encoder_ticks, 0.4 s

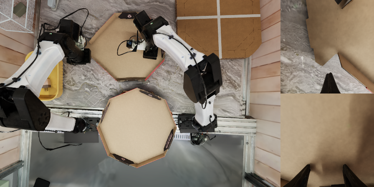R joints 33 131 105 -63 1 -50, 370 -68 15, 0 0 -100, 99 -14 0, 60. L joints -8 105 72 -56 0 -8, 325 261 39, 0 1 -100, 0 -100 -1, 0. Camera 139 -13 739, 2 0 -100, -3 -100 0
2421,3541,3237,1332,2057,1482,60,1963,3247,2862,1409,2043,1962,0

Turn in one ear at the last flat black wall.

2424,3558,3235,1344,2061,1485,60,1933,3294,2906,1408,2049,1929,0
